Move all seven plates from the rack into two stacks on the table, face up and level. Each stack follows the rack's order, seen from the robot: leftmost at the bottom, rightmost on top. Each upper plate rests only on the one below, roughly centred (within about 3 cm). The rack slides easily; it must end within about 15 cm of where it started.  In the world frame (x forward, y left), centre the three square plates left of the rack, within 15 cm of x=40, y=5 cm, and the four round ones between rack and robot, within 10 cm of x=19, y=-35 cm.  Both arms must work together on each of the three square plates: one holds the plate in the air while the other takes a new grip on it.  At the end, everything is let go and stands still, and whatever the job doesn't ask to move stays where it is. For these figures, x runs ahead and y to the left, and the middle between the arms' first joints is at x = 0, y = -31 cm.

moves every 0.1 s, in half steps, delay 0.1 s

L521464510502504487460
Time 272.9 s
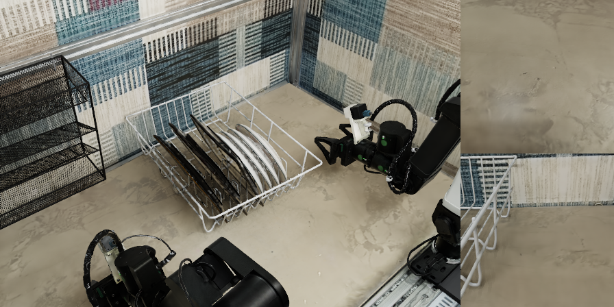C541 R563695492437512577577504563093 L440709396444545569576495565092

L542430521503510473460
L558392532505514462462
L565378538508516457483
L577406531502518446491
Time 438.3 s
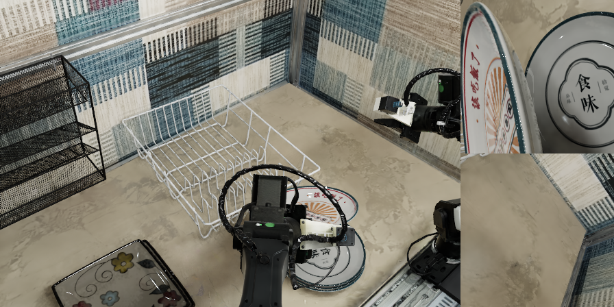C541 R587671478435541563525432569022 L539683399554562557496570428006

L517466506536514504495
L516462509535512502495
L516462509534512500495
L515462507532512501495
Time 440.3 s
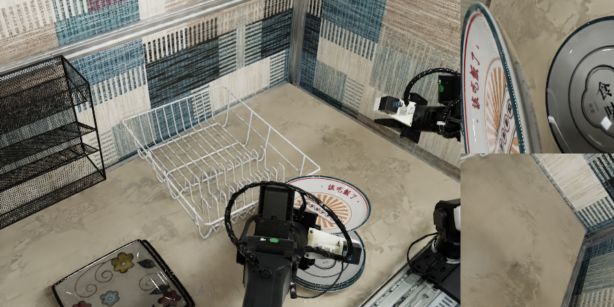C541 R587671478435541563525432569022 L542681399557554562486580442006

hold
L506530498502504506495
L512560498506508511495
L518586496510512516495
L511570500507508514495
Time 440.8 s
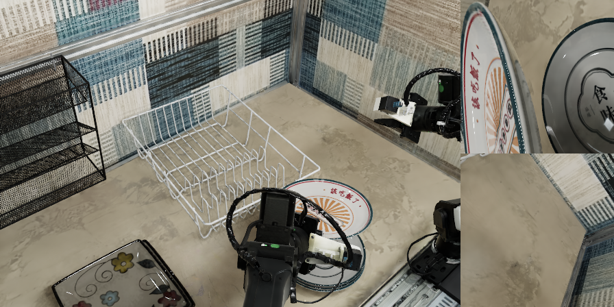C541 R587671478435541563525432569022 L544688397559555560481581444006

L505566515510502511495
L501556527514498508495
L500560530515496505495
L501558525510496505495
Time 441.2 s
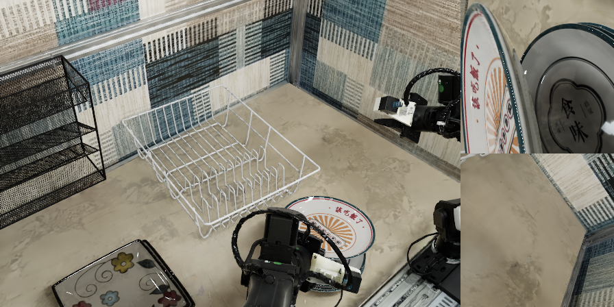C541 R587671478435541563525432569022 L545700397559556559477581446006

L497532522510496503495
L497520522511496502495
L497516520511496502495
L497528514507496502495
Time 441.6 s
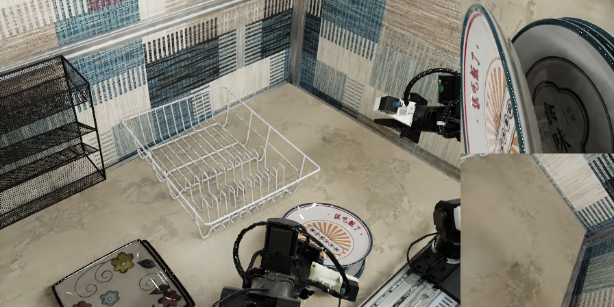C541 R587671478435541563525432569022 L546704399559553561477583449006

L495534510501496504495
L495530508501496504495
L495524508503496503495
L495524508503496503495
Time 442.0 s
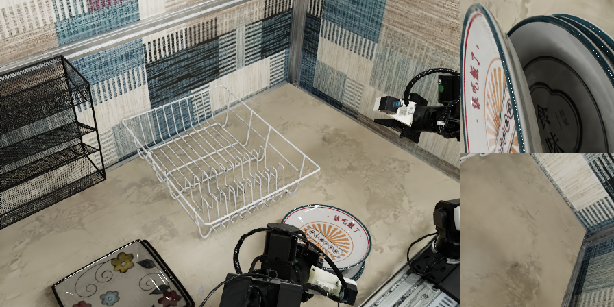C541 R587671478435541563525432569022 L546708399559553561477584450006

L494528507501496504495
L494524507499496504495
L493518505499496504495
L493512505499496504495
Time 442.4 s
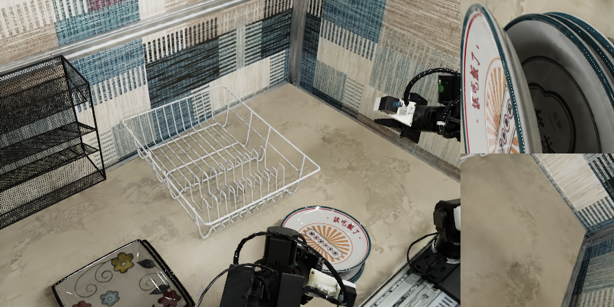C541 R587671478435541563525432569022 L546710400559552561477584450006

L492512503499496504495
L492514503499494503495
L492514503499494503495
L494514500497496503495
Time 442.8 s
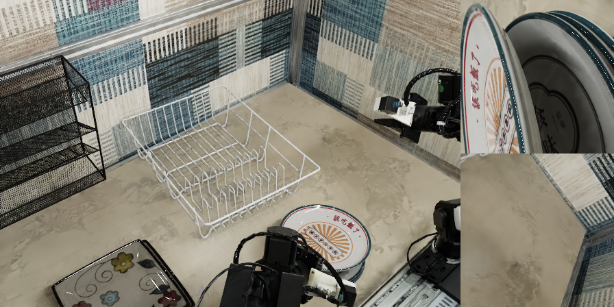C541 R587671478435541563525432569022 L546710400559552562477584451006

L496510501
L498504501
L498504501
hold
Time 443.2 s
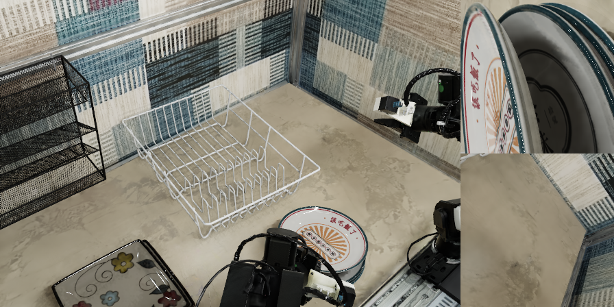C541 R587671478435541563525432569022 L545711400557553563477584450006

hold
hold
L500500500500500500523
L500500500500500500523
L499502498498500501518
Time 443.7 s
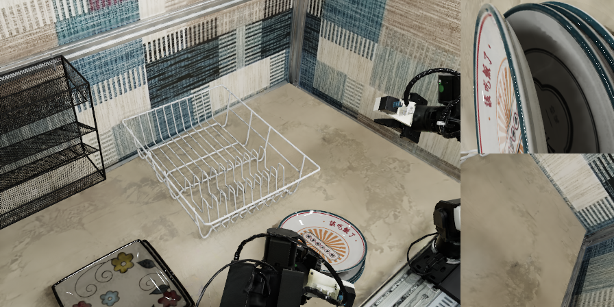C541 R587671478435541563525432569022 L545711401557552564477584452027

L501506496
L501506496
L501506496
L501506496
L498508490479500506500
L496508489464500511500
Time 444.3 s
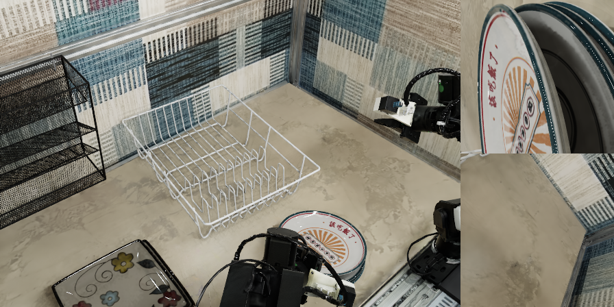C541 R587671478435541563525432569022 L546711400557554562476583450028

L491502476453498517500
L484500461447498519500
L472502429454498519500
L464508402457500516500
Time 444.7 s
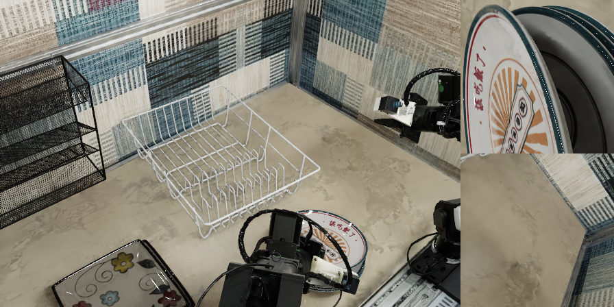C541 R587671478435541563525432569022 L546708401554565553473573438028

L466516406464500513500
L462478426467488502500
L457446439462478495500
L450412446459468487500
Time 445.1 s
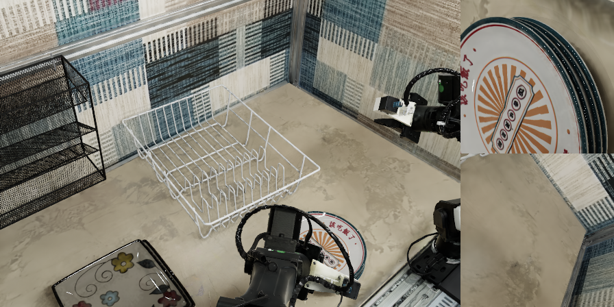C541 R587671478435541563525432569022 L541701392550572547472565430028

L452396443456464480500
L469450439456474484500
L484504440455484489500
L495540446459494494500
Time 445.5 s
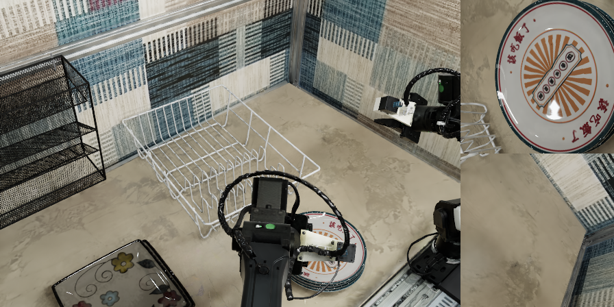C541 R587671478435541563525432569022 L535683391549570552487564425028

L497540456469496496500
L497532469475496496500
L497526474480496497500
L498524477484498497500
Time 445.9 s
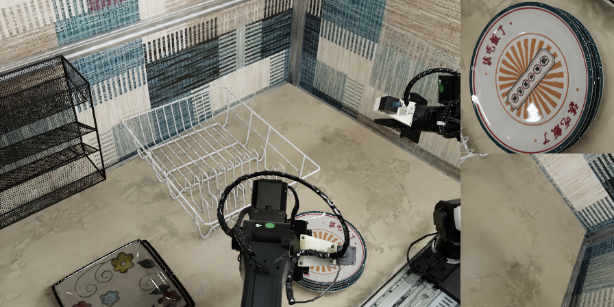C541 R587671478435541563525432569022 L535685387549575545489556418028

L498518484489498498500
L500514489493500498500
L500510494
L500504500
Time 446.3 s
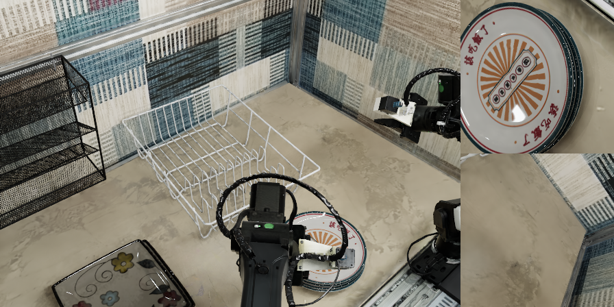C541 R587671478435541563525432569022 L535687385550576541491552415028

L500502500
hold
hold
hold
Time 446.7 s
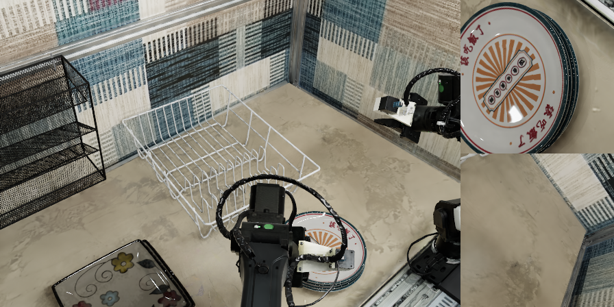C541 R587671478435541563525432569022 L535688385550577541491551415028

hold
hold
L501498504
L501498502
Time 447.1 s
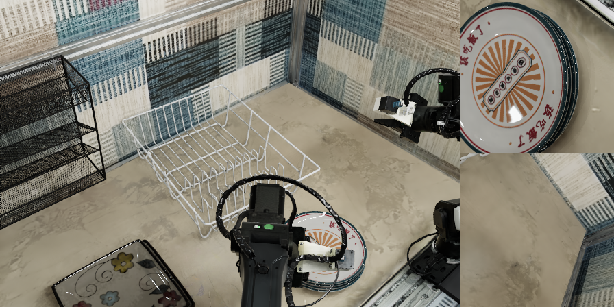C541 R587671478435541563525432569022 L535688385550577541491551415028

L501498502
L499498503
L499496504
L501496502
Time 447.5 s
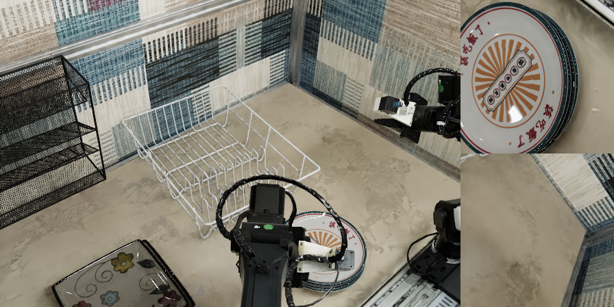C541 R587671478435541563525432569022 L535688385550576541491552415028

hold
hold
hold
hold
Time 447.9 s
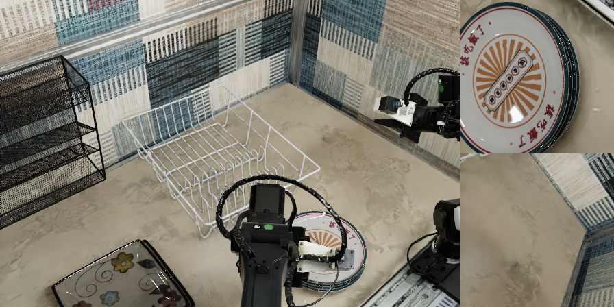C541 R587671478435541563525432569022 L535688385550576541491552415028

done
